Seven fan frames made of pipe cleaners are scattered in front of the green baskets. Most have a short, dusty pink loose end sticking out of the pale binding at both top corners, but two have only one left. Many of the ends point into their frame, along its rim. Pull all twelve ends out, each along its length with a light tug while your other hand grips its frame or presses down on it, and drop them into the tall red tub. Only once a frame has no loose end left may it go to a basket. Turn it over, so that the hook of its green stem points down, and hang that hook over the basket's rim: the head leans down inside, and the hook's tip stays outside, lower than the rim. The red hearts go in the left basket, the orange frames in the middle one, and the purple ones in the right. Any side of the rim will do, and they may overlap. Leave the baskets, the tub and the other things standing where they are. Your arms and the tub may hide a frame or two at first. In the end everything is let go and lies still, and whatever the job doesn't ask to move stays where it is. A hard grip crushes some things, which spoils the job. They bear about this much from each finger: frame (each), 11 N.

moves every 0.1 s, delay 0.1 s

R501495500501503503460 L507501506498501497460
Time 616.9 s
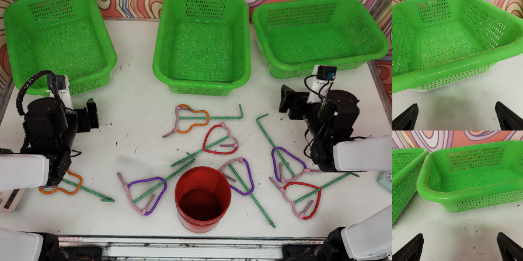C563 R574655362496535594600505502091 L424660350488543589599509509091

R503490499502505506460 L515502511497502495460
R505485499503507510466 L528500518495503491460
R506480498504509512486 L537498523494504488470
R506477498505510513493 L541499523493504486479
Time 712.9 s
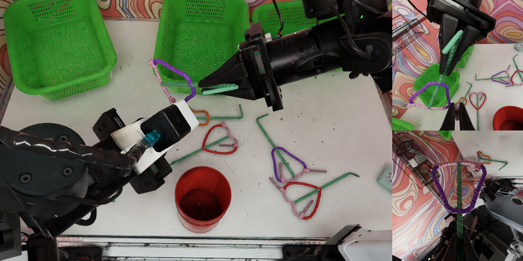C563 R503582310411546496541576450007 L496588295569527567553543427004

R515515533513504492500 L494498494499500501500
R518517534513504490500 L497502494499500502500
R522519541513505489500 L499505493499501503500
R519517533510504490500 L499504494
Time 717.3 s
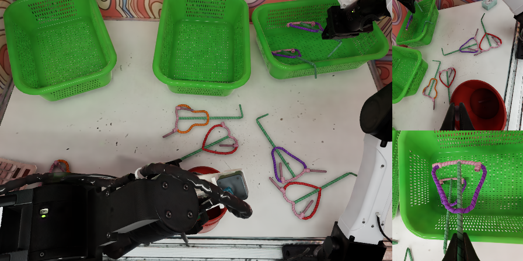C563 R588635388486592537598507520007 L507617282562562547528539412004

R516535502498499494500 L503508495
R512527500499499495500 L504503496
R510512502502500496500 L503502497
R510504504504500496500 L503503497
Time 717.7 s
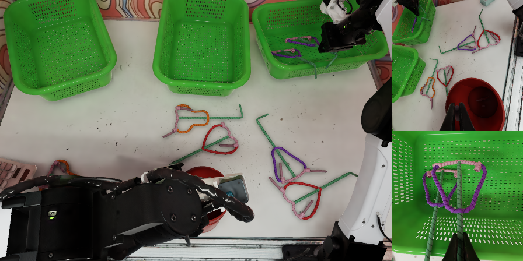C563 R590648388488594532597505523007 L507619282562563546527538412004

R509503502504500496500 L503503497
R509502500503501497500 L502502497
R509499499503501497500 L502501498
R509495499504501497500
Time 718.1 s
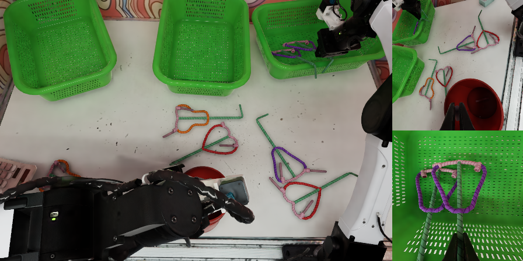C563 R591653389488594532597504523007 L507619281562563546527538411004

R509493498504501497500
R508494498503501497500
R509494499503501497500
R509493498503501497500
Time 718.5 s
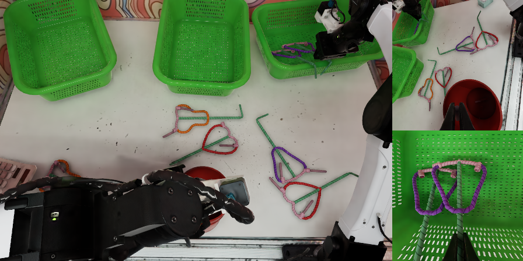C563 R591655389488594533597504523007 L508619281563563545526537411004

R508492497502501497500
R508490496502501497500
R508488497502501497500
R509488496502501497500
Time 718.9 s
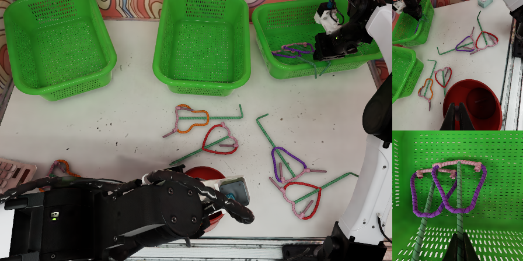C563 R591656389488593534597504523007 L508619281563563545526537411004

R509488496502501497500
R507489497502501497500
R506493498
R503499499
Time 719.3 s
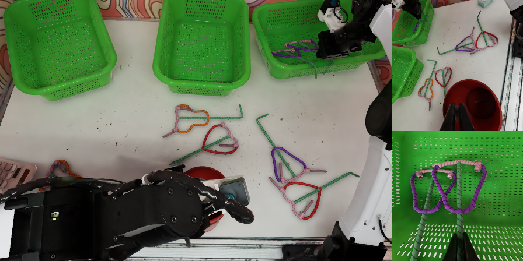C563 R592653389491593536597501522007 L508619281563563545526537411004

R501504499
R500505499
R500504500
R499504500
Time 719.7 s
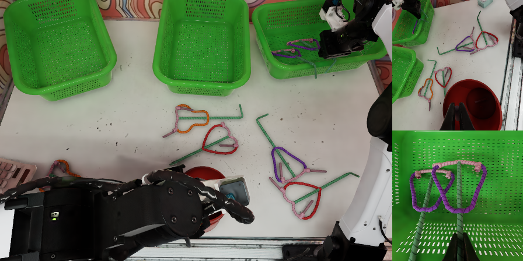C563 R593652389492593536597500522007 L508619281563563545526537411004

R500503500
R500503500
R499503500
R499503500
R500503500
R499503500
R499503500
R500502500
R500502500
R500502500
R500502500
R499502500
R500502500
R500502500499500501531 L500500500500500500526
R500502500499500501531 L500500500500500500526
R500502500499500501518 L500500500500500500516
hold
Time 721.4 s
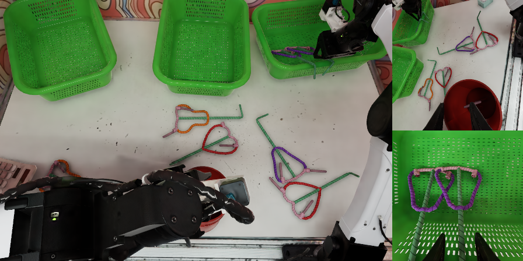C563 R593653388492593536598500522037 L508619281563563545526537411029

R499498500
R498497500
R499498500
hold
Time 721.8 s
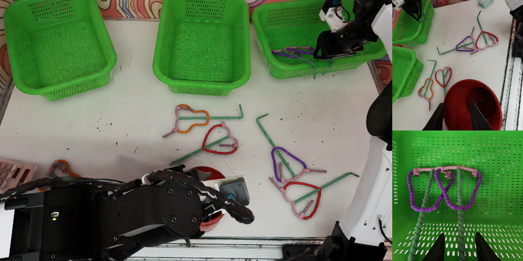C563 R593653388491593535598501522038 L508619281563563545526537411030

R499494500
R500490500
R500481498
R500477496
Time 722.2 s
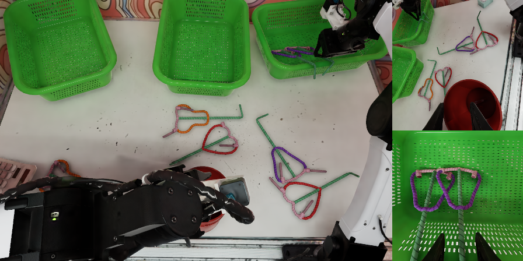C563 R593651389491593536597501522038 L508619281563563545526537411030

R500478494 L499499501
R500482493 L498497502499500501500
R492481489497500503500 L489500510499497504500
R483477487496501506500 L481502518499494507500
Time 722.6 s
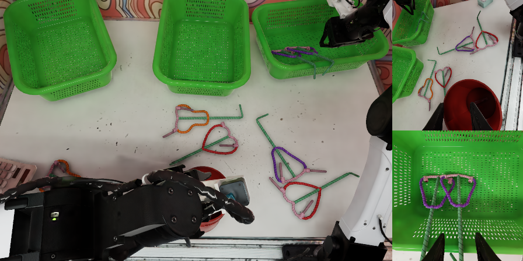C563 R593641389491592538597500522038 L508620281563564545526537411030

R473482486496502510500 L472505525498492509500
R466487487496504513500 L467506527498491510500
R460496487495504514500 L466507525497491510500
R454494486495504516500 L464509521497492510500
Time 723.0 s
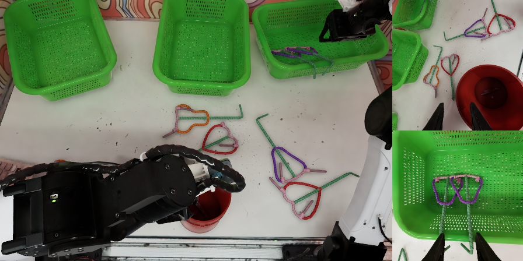C563 R588637387484592537598508520038 L500624289551570549532538413030

R452488487497505517500 L462510517496493511500
R452482487499506518500 L459513515495494512500
R465478491502505513500 L469509508496497509500
R465473492503506513500 L468513503495498510500
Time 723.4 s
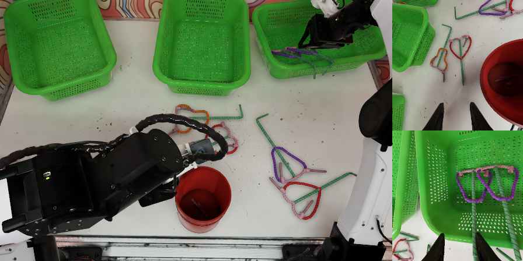C563 R575640383472591530596525515038 L489627296538577551536539415030

R462472493503506515500 L465517499494499511500
R457474490501506516500 L459520500493498513500
R452472488501506518500 L458521497493498514500
R451469487500506519500 L459521493492500514500
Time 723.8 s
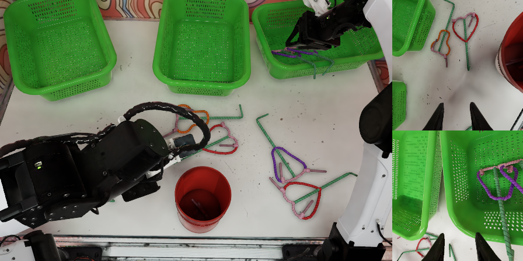C563 R564636381462587530592537510038 L480632298528583549536538415030

R454468486500507518500 L461521491491501514500
R455465485500507519500 L462520488490501513500
R456465483499506519500 L465519485489502513500
R458465483499506519500 L467518484489502512500
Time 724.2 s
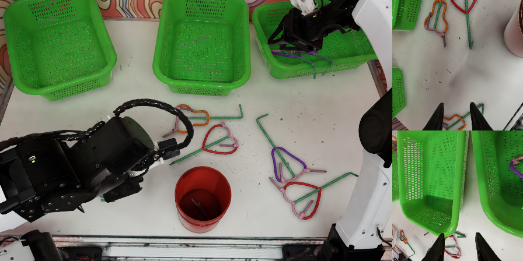C563 R550632377450581529585552503038 L469638297516589543532536413030

R458463484498505519500 L469518481488502511500
R458463482497504520500 L470518479486501510500
R460463482498503519500 L473516478486501508500
R461461480497503519500 L477516477485501507500
